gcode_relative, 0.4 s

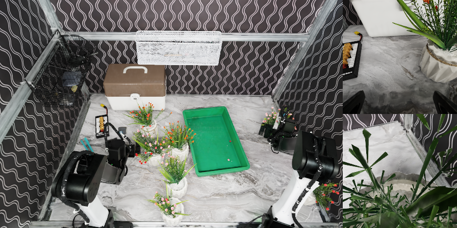R 474 -470 38, 77 -27 -59, -33 -94 0, 98. L 382 274 64, 91 1 -42, -1 -100 -4, 99. Camera -129 61 894, 63 0 -77, 1 -100 1

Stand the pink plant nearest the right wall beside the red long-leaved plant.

T1 G91 G1 X-0.5 Y0.3 Z0.0 A0.3 B0.1 C0.0 S93.2
